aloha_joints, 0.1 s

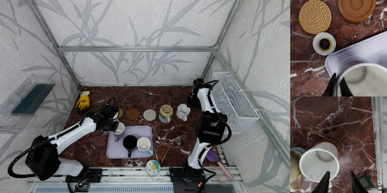R joints -10 110 100 -68 3 3, 399 -389 141, 17 -8 -98, -25 -97 4, 38. L joints -31 82 57 -45 -6 -10, 272 155 102, 33 -9 -94, -35 -94 -4, 8. Camera -117 -56 883, 64 0 -77, 0 -100 0
[-0.546, 1.425, 0.988, -0.785, -0.104, -0.174, 0.09, -0.183, 1.925, 1.737, -1.195, 0.051, 0.052, 0.41]

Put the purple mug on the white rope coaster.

[-0.553, 1.405, 1.011, -0.780, -0.104, -0.181, 0.00, -0.183, 1.925, 1.737, -1.195, 0.051, 0.052, 0.41]
